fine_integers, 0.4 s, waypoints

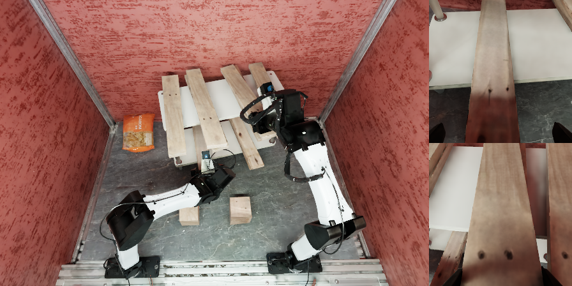R 417 -177 396, 76 28 -59, 33 -94 -3, 65. L 355 13 135, 82 9 -56, 12 -99 3, 93. Camera -99 -18 1005, 56 0 -83, -3 -100 -2
41661,-17657,39569,-26180,-4237,-13315,6523,35472,1314,13451,-27411,-1927,-14582,9279

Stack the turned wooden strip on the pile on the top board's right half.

43474,-17859,39587,-26226,-4007,-13919,4700,37072,2225,12869,-26815,-2176,-14340,9320
